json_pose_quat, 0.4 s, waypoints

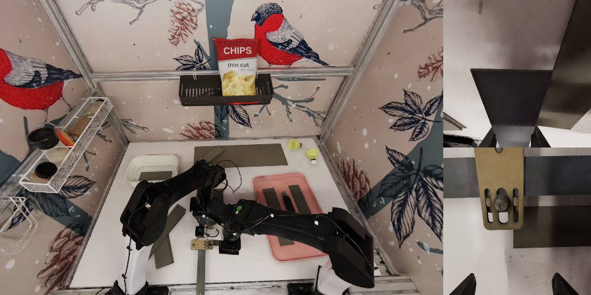R 162 5 69, 3 19 -98, 100 -3 3, 65. L 247 92 54, -31 10 -94, 2 -99 -11, 27. Camera -62 18 811, 68 -1 -73, -2 -100 -1
{"right": {"position": [0.162, 0.005, 0.069], "rotation": [0.058, -0.713, -0.694, -0.079], "gripper": 0.065}, "left": {"position": [0.247, 0.092, 0.054], "rotation": [0.055, -0.986, -0.016, 0.157], "gripper": 0.027}}

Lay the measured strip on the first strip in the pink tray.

{"right": {"position": [0.228, -0.010, 0.069], "rotation": [0.042, -0.878, -0.466, -0.095], "gripper": 0.066}, "left": {"position": [0.258, 0.184, 0.081], "rotation": [0.047, -0.990, -0.011, 0.133], "gripper": 0.013}}
